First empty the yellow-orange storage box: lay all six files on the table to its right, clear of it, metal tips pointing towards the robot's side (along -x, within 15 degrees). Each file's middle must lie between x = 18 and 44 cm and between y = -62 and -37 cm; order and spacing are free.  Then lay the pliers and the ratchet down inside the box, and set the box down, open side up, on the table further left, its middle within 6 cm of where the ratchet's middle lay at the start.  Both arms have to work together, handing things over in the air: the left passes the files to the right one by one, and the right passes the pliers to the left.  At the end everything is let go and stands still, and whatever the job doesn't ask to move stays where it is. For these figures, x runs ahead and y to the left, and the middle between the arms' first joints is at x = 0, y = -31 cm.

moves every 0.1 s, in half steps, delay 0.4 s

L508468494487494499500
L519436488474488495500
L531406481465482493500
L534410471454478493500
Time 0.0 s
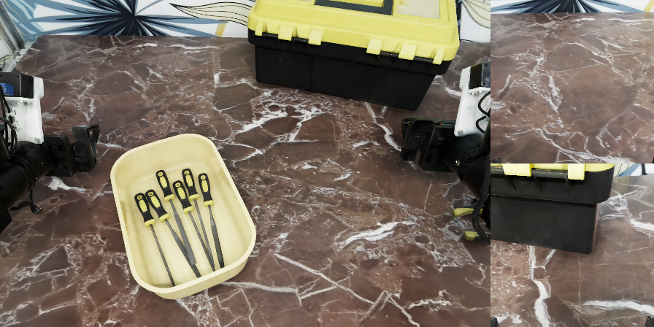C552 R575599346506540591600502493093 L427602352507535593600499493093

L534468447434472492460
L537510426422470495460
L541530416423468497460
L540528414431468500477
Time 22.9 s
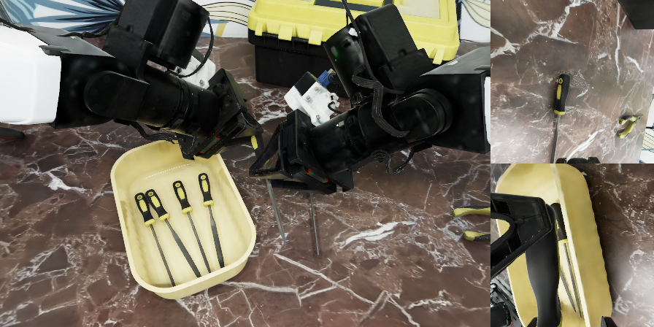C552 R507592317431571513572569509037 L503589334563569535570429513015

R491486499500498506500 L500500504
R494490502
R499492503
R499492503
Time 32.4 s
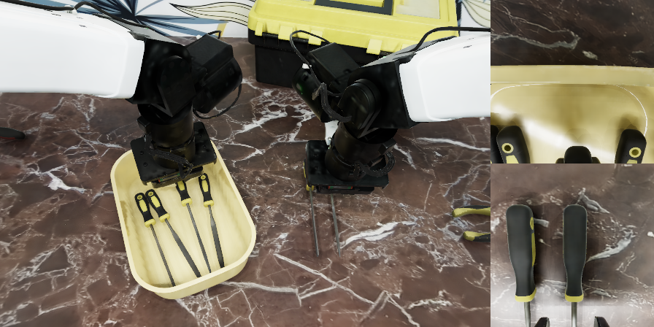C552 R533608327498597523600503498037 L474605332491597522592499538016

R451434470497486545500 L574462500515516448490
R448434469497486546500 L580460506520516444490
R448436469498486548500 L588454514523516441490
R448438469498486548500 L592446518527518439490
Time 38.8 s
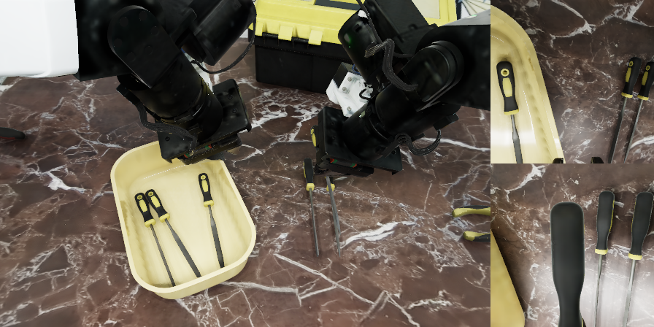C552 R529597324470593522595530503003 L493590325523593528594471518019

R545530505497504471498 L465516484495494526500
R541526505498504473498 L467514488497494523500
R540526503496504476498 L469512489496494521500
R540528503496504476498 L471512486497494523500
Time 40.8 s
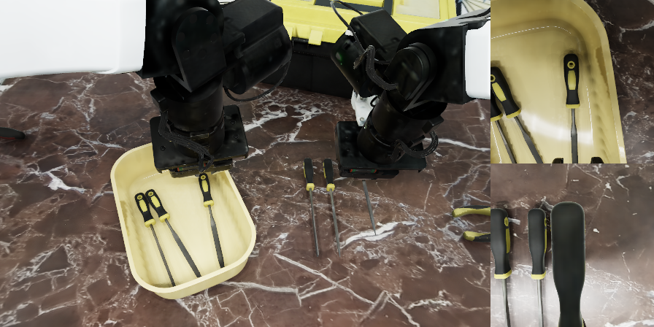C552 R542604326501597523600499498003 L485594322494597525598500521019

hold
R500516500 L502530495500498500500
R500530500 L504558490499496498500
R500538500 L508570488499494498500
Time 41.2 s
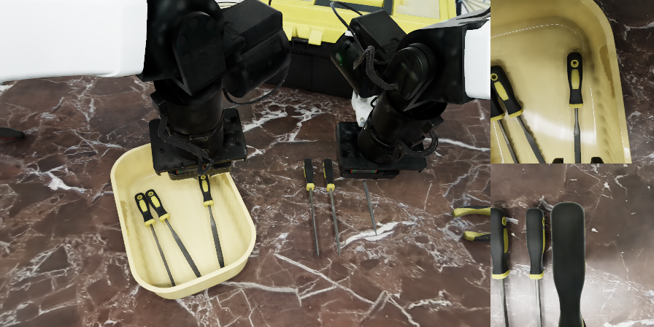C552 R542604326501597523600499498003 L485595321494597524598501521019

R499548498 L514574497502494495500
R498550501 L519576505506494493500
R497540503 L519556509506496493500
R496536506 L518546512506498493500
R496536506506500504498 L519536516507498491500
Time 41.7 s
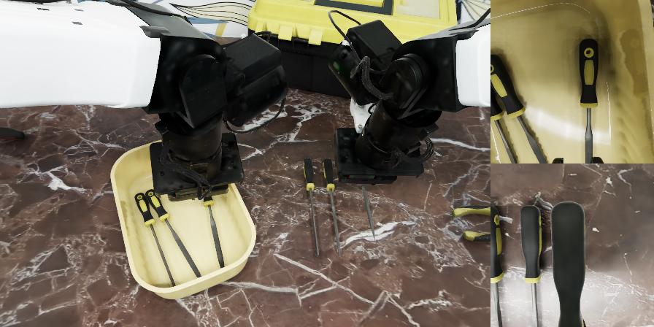C552 R543608326502598522600498498003 L484605318490597522597505522019

R498534505 L514530514506498493500
R499530503 L511526511505498496500
R496516506 L511512511
R496510506 L508504510
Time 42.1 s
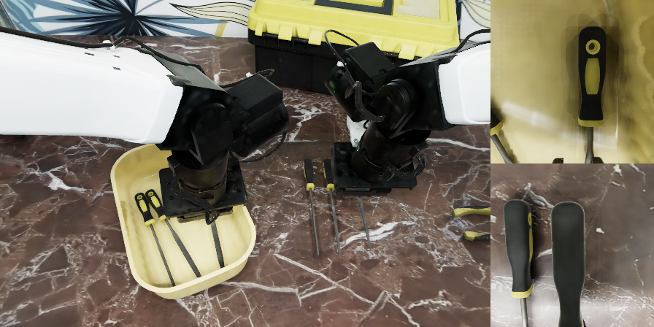C552 R542614326502598522600498498003 L484614318491597522597503524019

R498508501 L508502508
R499508498 L506502504
R501510497 L504502505
R501510497 L503504503
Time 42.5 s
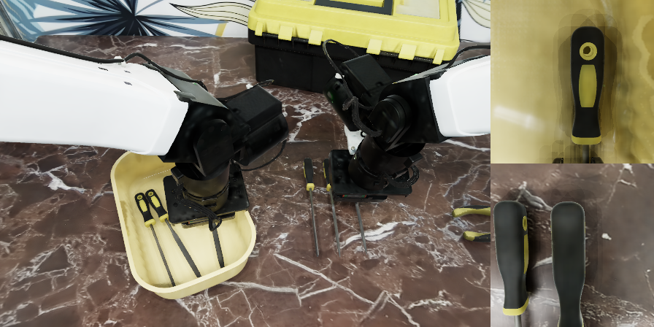C552 R542617326501597523600499498003 L485617318492597523597502524019

R501508497 L501504502
R499504498
R500502500498500501520 L500502500500500500481
R500500500498500501520 L500500500500500500481
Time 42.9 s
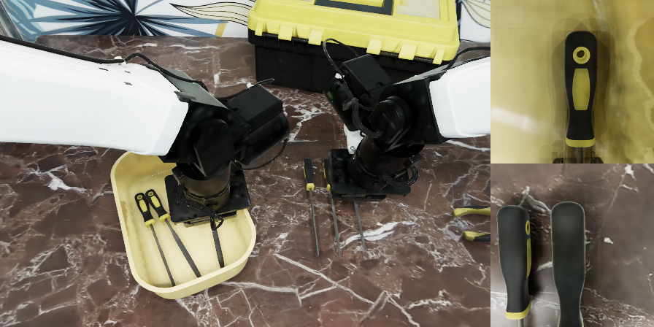C552 R542617326501597524600499498003 L486617319493597524597501524019

R500500500498500501514 L500500500500500500495
hold
hold
hold
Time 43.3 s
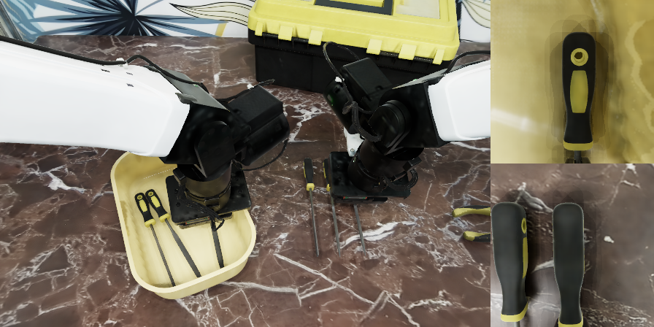C552 R542618326501597523600499498021 L486617319493597524597501524004

R496462500 L500458500
R496426500 L500414500
R479396502501498513516 L506374500501502493497
R466378501503496523516 L515346500504502483497
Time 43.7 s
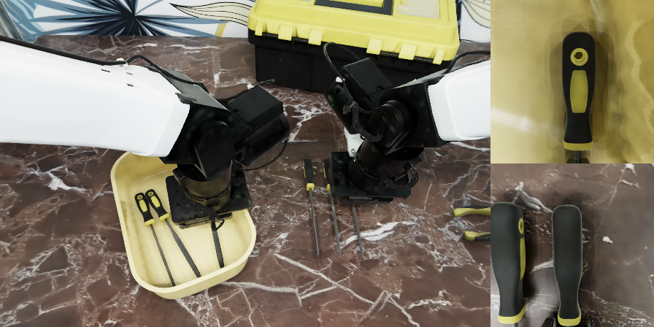C552 R542618326501597523600499498022 L486617319493597524597501524004

R454392493500492532509 L523364493507504469497
R445414488496490536500 L529394486506506461497
R440434486493488540500 L535432481503506455497
R435438490493486542500 L543454484504508451497
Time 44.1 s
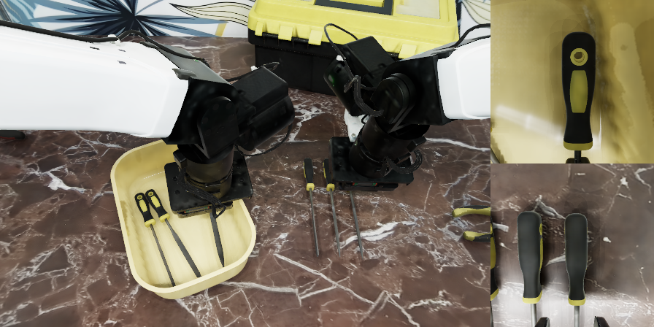C552 R540607328497597524600504499037 L487606320494597525597500525004

R432434493497486545500 L550464490506508446497
R429430497499486546500 L559460497510508440497
R428428497500486548500 L566454503515508436497
R426424498503488549500 L570450508516508433497
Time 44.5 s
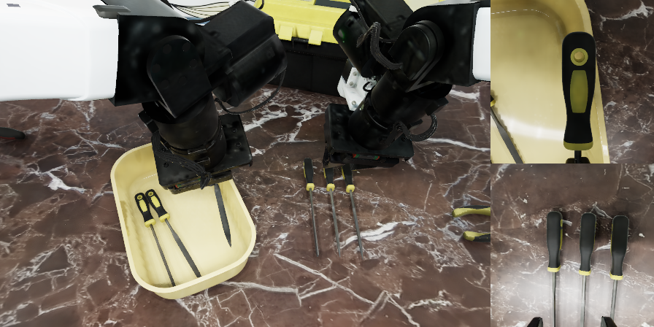C552 R532598328479596520598521502037 L490595318510596528596483523004

R423428501503488549500 L572448512518506432497
R420430505503490550500 L574444513517506430497
R419446509503492549500 L568440513517506437497
R423464512503494544500 L561436516516506444497
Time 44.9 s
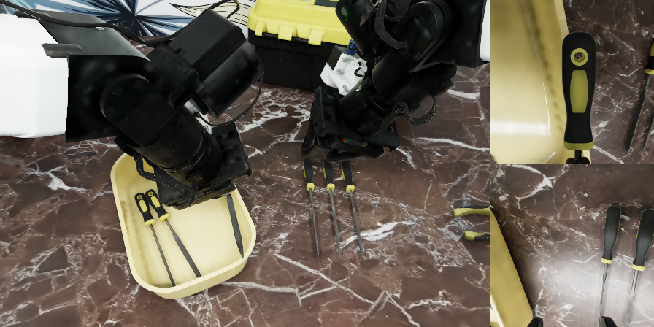C552 R523591327460590515592540507037 L495595315531590529591462520004

R432480513503496538500 L553434517515506453497
R445492508501496530500 L541436516514504462497
R455502501498498522500 L531442513511504469497
R461502501499498520500 L523446510512504476497
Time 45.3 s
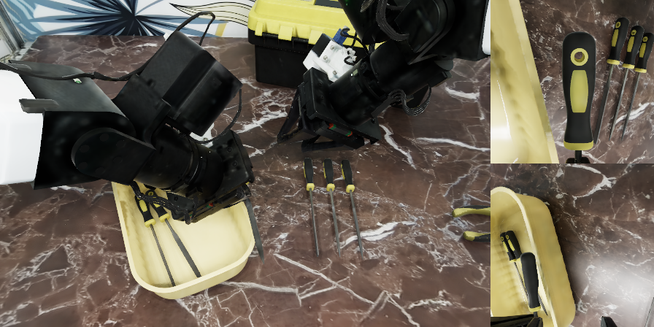C552 R515586328442580514581557510037 L501596314550581531580443517004

R464504502501498517500 L519448509509504479497
R468506500500498515500 L516452508508504482497
R470506500499498513500 L514454507508504482497
R470504500499498513500 L514458507507504486497
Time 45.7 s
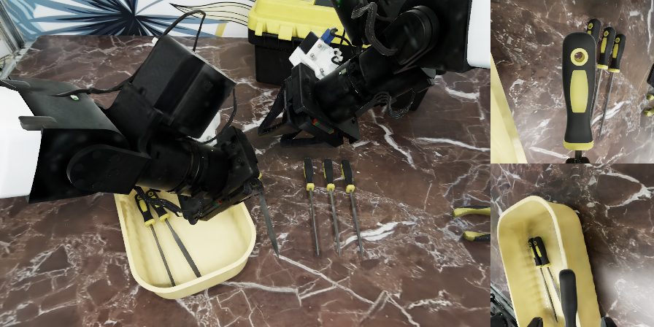C552 R509587330434574514575565510037 L504594315557575533575436516004

R471504499501498513500 L510472504507502491497
R475502497500498511500 L505488502
R481498495499498509500 L503496503
R483494496500498506500
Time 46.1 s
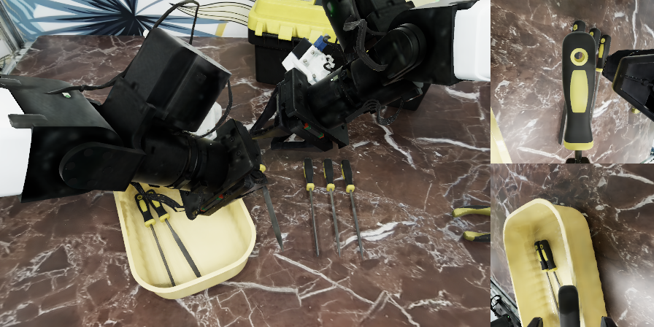C552 R507589330431571513572568510037 L505590316562571535571431514004

R485494495500498506500
R487496495
R487496495
R489498494
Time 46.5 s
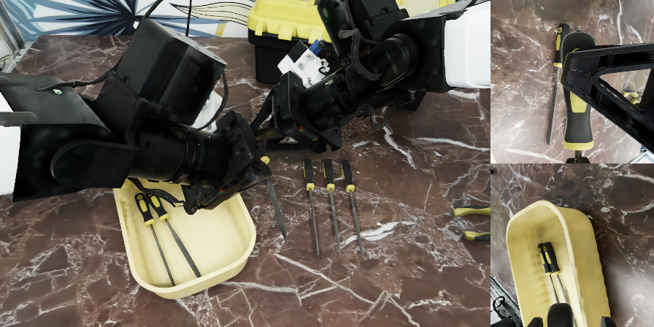C552 R506590331430570513571570510037 L506589316563569535570429513004

R492496497
R497498499
hold
hold
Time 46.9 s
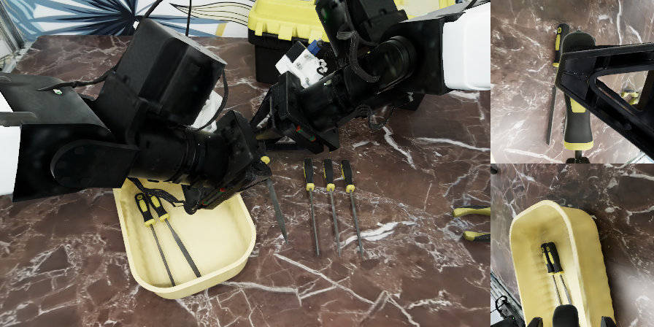C552 R504589330428569513570571510037 L506589316563569535570429513004

hold
R502498499500500500463
R502498499500500500463
R500498500500500500485
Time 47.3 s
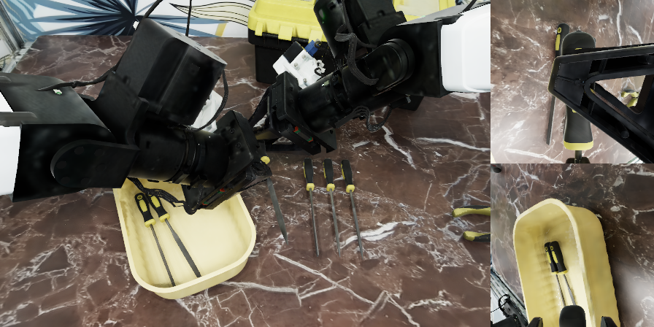C552 R504589330428568513569572510037 L506589316563569535570429512004

R500498500500500500486
R500498500500500500486
R500498500500500500486
L500500500498500501522
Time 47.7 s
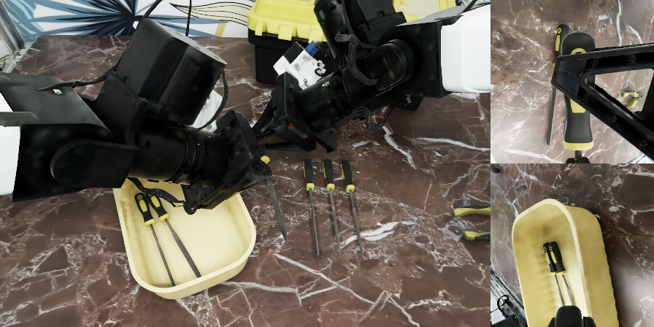C552 R504589330428568513569571510014 L506588316563569535570429512004

L500500500498500501522
L500500500498500501516
hold
L498506496
L498506496
R527512508501502491490 L474490489496498506511
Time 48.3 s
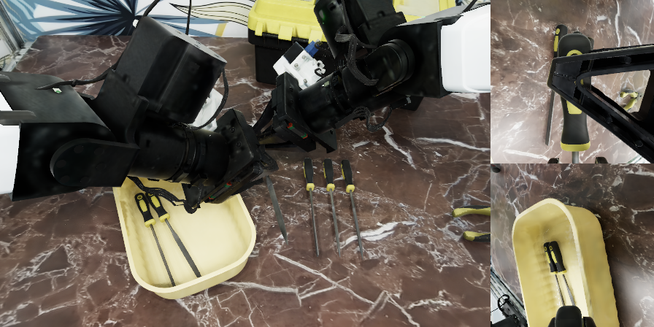C552 R504589330428568513569571510014 L506588317564568536570429512025

R553526517501504482490 L451476481496494510511
R557530518502504480490 L447470481496494510506
R572532522504506468490 L443478489494488518500
R582534520505506459490 L441502498488482529500
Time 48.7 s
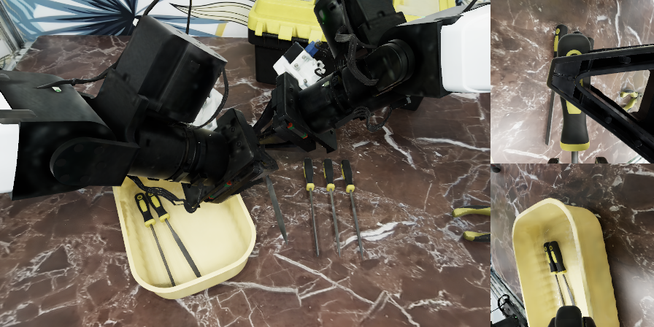C552 R504589330428568512569571510014 L506588316563570535570430512030

R593534522505508450490 L434524501484476539500
R602534527506510446490 L427536502481472544500
R608536525505510444490 L423546501479470548483
R609538524504508442490 L419548499477468550483
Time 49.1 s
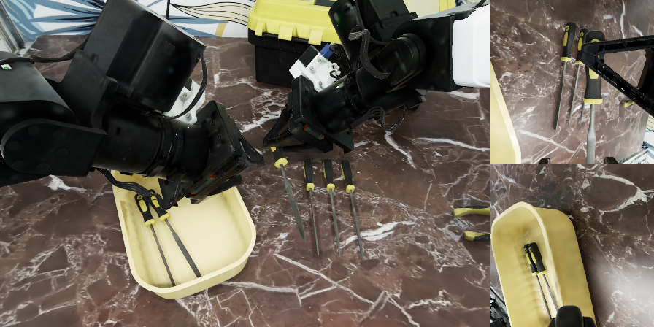C552 R513593331436575514577564508014 L499583314558574535574435516035

R612538521504508440490 L418544499479468550491
R612538521504508440490 L417540497479468550500
R608534520504508442490 L419538497480468547500
R599528520505508448490 L422536495483470544500
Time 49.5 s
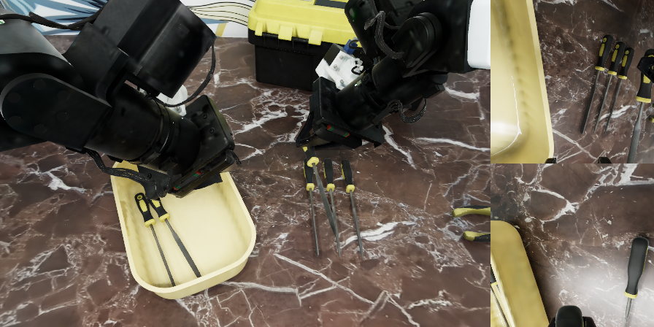C552 R526596335455587519589545504014 L492586315539586534583451528019

R586522521503506454490 L429532495486474538500
R574516517503506460490 L433528495487476538500
R564514515501504465490 L440522496488478535500
R557510511501504471490 L445520497490480532500
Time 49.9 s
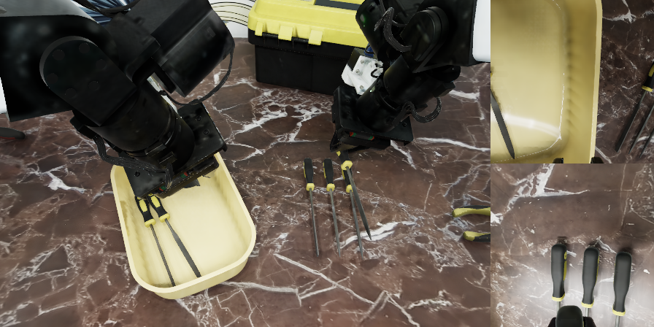C552 R539601337478595521597523501014 L484589315518594530586471541019

R550510512500502474490 L446518496490482528500
R541506511502502478490 L452516494492484523500
R532504509501500482490 L456514494494486522500
R525502507501500487490 L458514493494486522500
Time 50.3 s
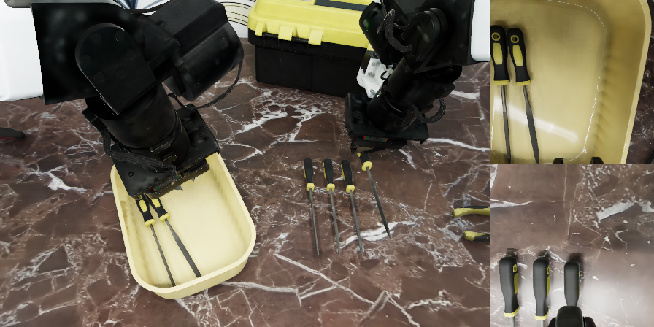C552 R546603338491597522600509498014 L479591316504597526586484549019

R522502506500500489490 L457516496493486525500
R519502505500500489490 L457516496493484525500
R519502505500502489490 L461512494494486522500
R517502504499500492490 L465510495496490517500
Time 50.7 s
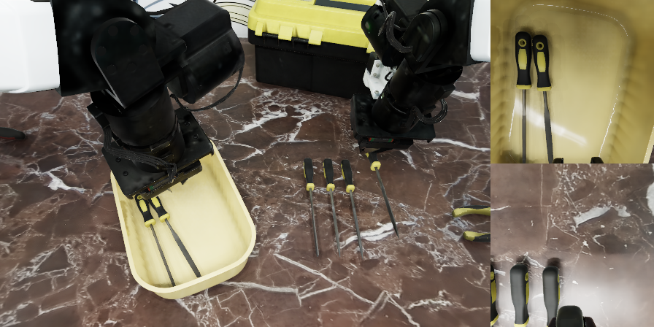C552 R548604339496597523600504498014 L476592315496597523585490553019

R512500504 L469506493497492514500
R507500501 L472506494496492512500
L474506494496492512500
L474506494496492512500
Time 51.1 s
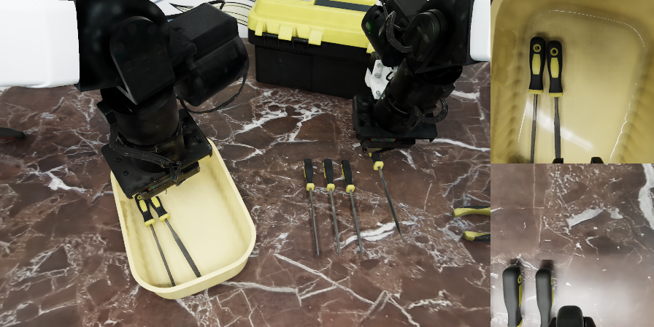C552 R550604339499597523600501498014 L474593316491597521583496556019

L479506496497494510500
L486506497499496507500
L492504497
L497504497
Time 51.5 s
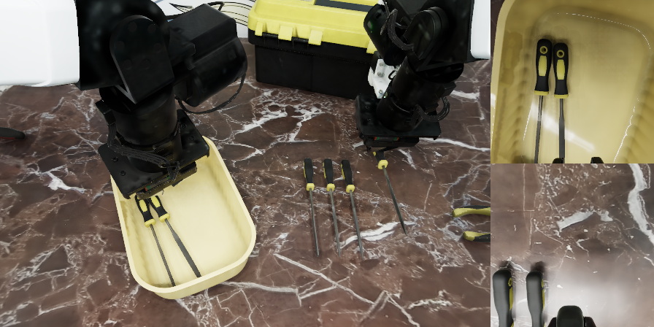C552 R551604340501597523600500498014 L472594315488597520582498557019

L499502498
L499502498
hold
hold
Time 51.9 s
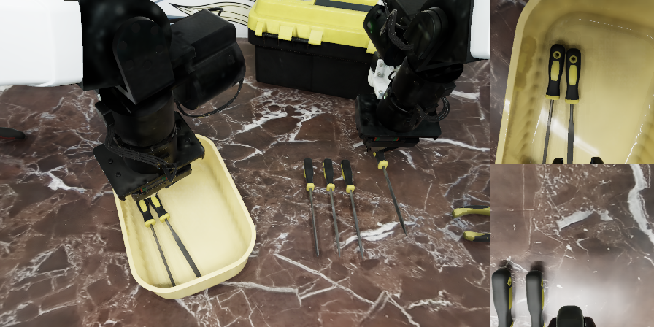C552 R551604340501597523600500498014 L471594315485597520581501559019

hold
R498514501 L502532495500504500500
R498528501 L503562492500506500500
R498536501 L503574492500508500500
R499548498 L511578500503508497500
R500556494 L518580508506508493500
R500546496 L520560507506508493500
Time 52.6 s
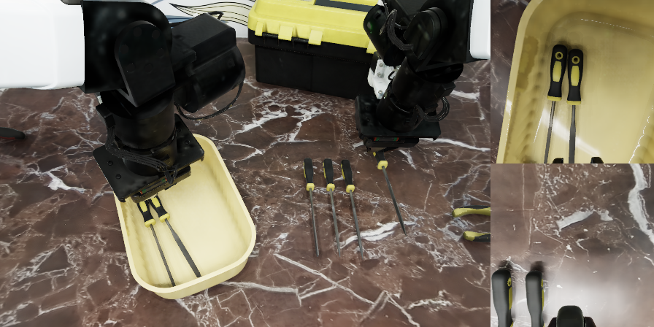C552 R551605340501597523600500498014 L469598314483597519581503559019

R499542498 L521550509506508493500
R498540501 L522540512506506493500
R499538498 L516534508505506496500
R500534496 L512528504503506497500
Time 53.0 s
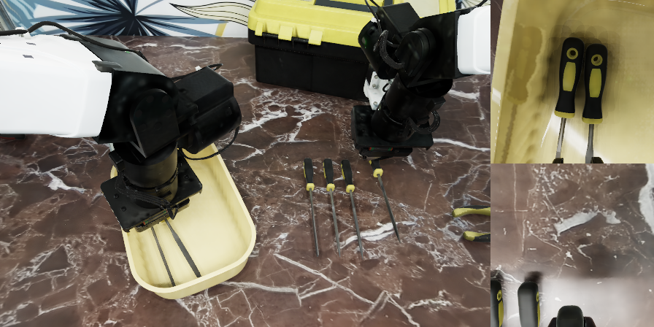C552 R551612340501598522600499498014 L468611312482597517581505558019

R500522496 L510514504503506497500
R498514496 L510508503503506497500
R500514494 L509506501502506499500
R501514491 L506506500502506499500
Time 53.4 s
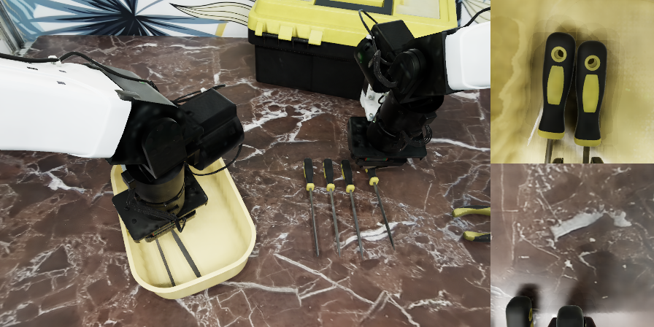C552 R551616340501598522600499498014 L469616313483597518581503558019

R503514490 L504506498
R502514488 L504506498
R501512491 L504504498
R500506496 L504502500
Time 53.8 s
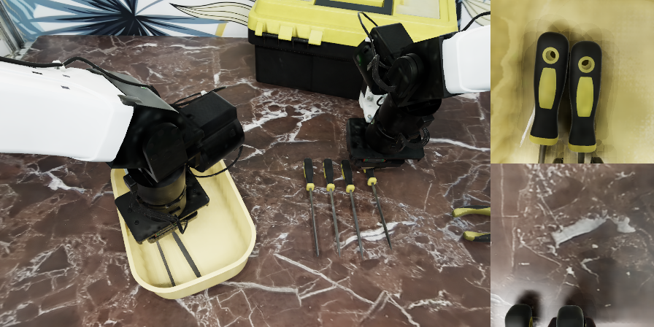C552 R551616341501597524600500498014 L470616314484597519581502558019

R498502501501502502514 L503500501500502500481
R498500501501502502509 L500500500500500500481
R499500498500500500507 L500500500500500500495
hold
